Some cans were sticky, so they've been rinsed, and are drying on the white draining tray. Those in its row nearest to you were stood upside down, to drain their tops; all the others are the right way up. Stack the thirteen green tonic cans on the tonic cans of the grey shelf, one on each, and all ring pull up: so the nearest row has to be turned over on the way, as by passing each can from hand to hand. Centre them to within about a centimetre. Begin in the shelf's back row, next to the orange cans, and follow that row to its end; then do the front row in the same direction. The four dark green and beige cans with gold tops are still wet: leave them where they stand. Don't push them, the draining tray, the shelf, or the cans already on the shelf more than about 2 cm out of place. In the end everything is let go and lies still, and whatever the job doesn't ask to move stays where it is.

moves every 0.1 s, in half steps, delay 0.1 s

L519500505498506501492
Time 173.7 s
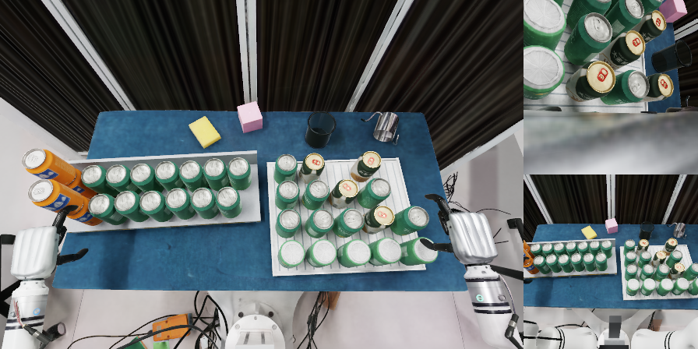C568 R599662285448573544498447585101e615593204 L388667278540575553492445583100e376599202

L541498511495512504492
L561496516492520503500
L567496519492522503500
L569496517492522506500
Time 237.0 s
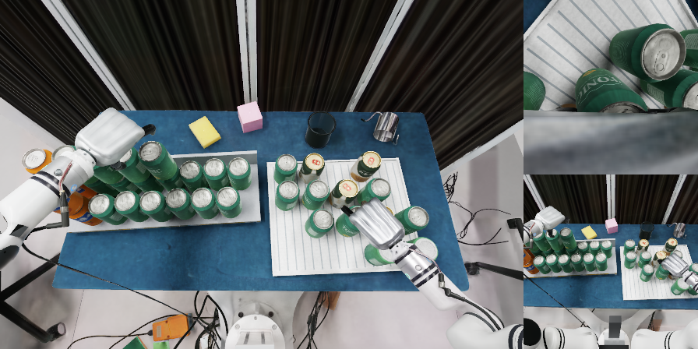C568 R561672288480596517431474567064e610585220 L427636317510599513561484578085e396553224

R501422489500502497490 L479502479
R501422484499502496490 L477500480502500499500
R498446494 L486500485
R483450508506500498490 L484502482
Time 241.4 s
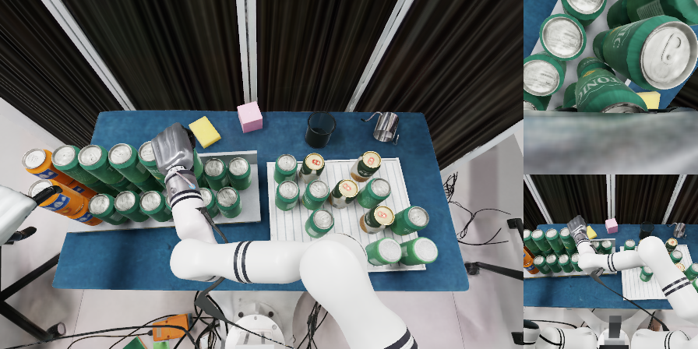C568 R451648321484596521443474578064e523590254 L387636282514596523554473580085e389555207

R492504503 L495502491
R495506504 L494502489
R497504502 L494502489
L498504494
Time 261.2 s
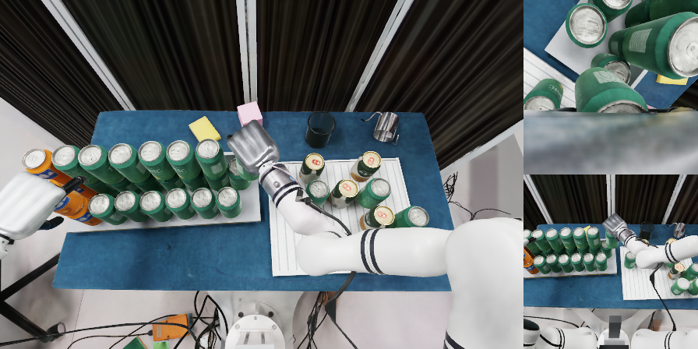C568 R490645321482597518434475571064e558569255 L397636286517596524554471579085e390554208

R478498514504504502490 L469502483
R484498512 L476504486
R485498514504504502490 L478504484
R484498512 L476504486
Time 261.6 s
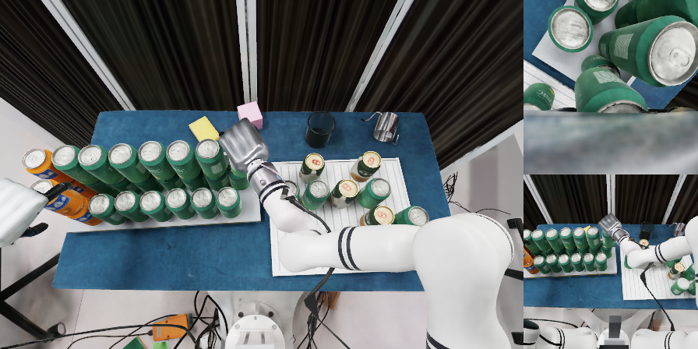C568 R486647323482597519436474572064e552571257 L391636283516596524554471579085e389555207

R488500507 L483504488498500501500
R492500506 L486504488
R494500505 L486504488
R495498506 L487502490
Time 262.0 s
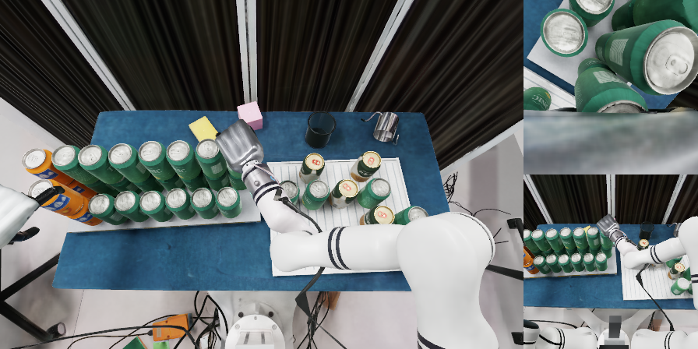C568 R485649323482597519436474573064e550573258 L388636282516596524554471579085e388556206

R495498506 L488504491
R495500506 L488504491
R496502505 L490504490497500500500
R498500504 L494504492
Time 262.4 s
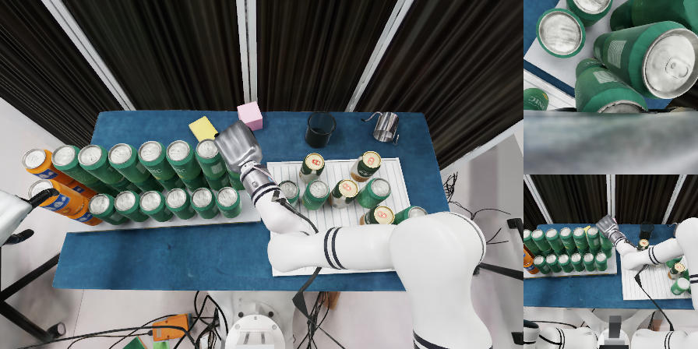C568 R484649324482596521436473572064e549575258 L386636281516596523553472580085e388556206

L496502495
L498502497
L499502496
L499502496
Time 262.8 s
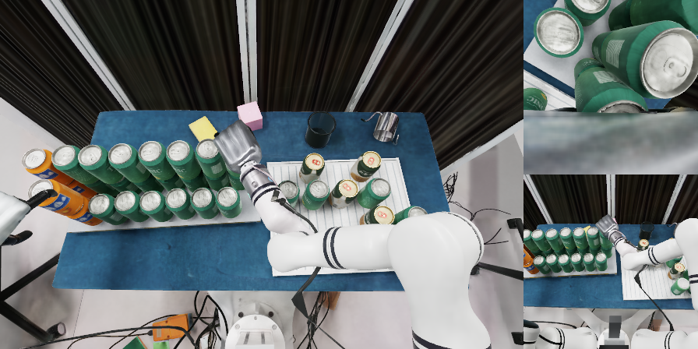C568 R484649324482596521436472572064e549575258 L386636280516596523553472580085e388556206

L499502496
hold
hold
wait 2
R500500500500500500527
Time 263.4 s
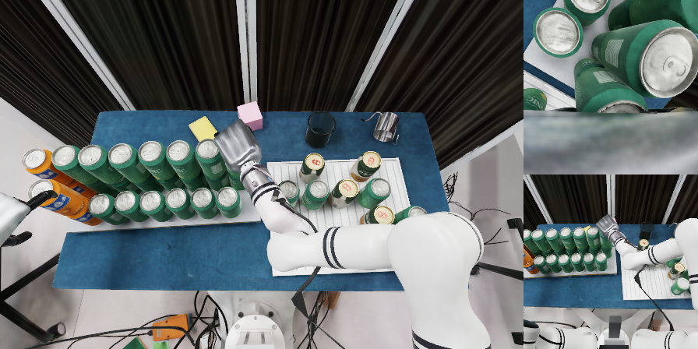C568 R484649324482596521437472572064e549575258 L385636280516596523553472580086e388556206

R500500500500500500527
R500500500500500500520
R500500500500500500505
hold
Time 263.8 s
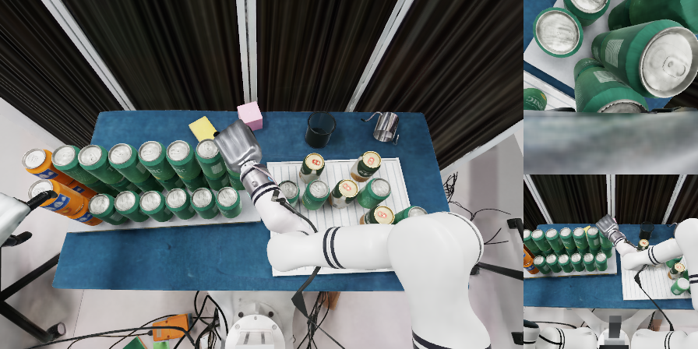C568 R484649324482596521437472572075e549574258 L385636280516596523553472580086e388556206

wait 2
R500480500 L512502503
R500458500 L523506507
R503434500 L545510513499502496500
R508428497 L561512516498504494500
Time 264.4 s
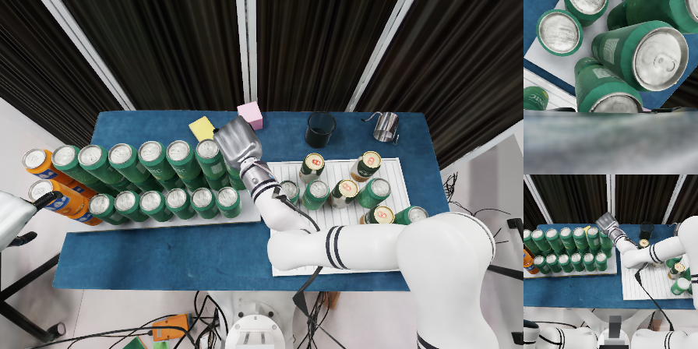C568 R484643324482596520437473573075e550569256 L390638281516596522554473579086e388556207

R520442493 L569514517496506495500
R530458487497498500500 L569514517498504497500
R541478484 L569512517498504497500
R545484483497498500500 L569514515496504495500
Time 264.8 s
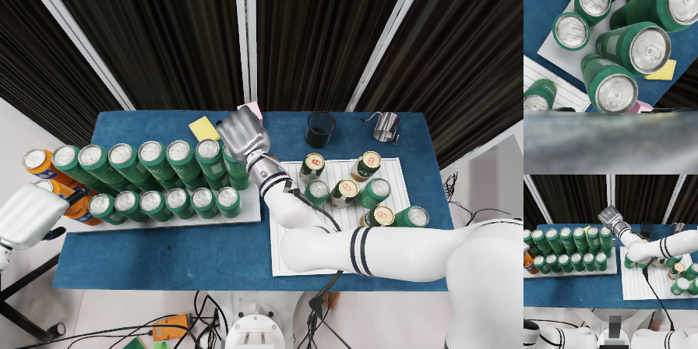C568 R490634322482596519436474572075e557561251 L403641284518596520557474578086e389555209

R549498478496496501500 L569514515496504495500
R553502480496496501500 L572516515495506494500
R556510477 L574514514495506494500
R556512477497498500500 L573514512496506495500
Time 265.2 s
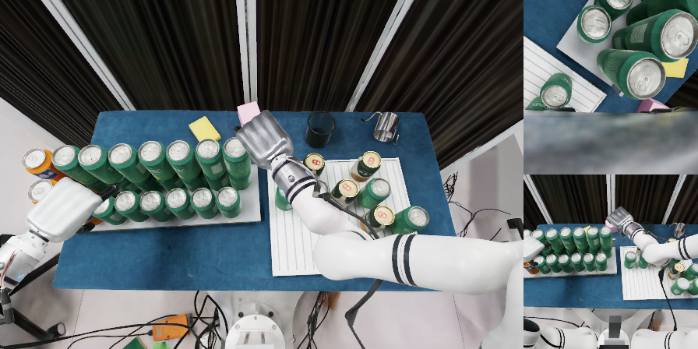C568 R500635317481597515435476572075e567558248 L416644287520597517559475576086e389556212

R559518475494498499500 L574514511496506495500
R562520475496498498500 L574514511494506495500
R562522472496498498500 L573514509494506495500
R561524471 L573514509495508496500
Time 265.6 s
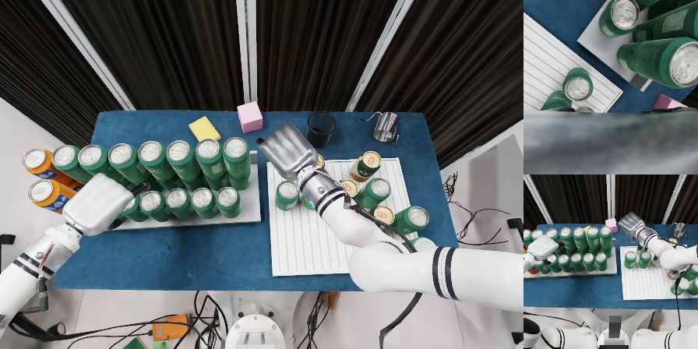C568 R512639311481597511433479571075e577559244 L430646289521597514562476574086e389558216

R559524472497500500500 L572514508495508496500
R559524472 L570512506496506495500
R559524472498500497500 L570514506494506495500
R560526469 L571514503494508495500
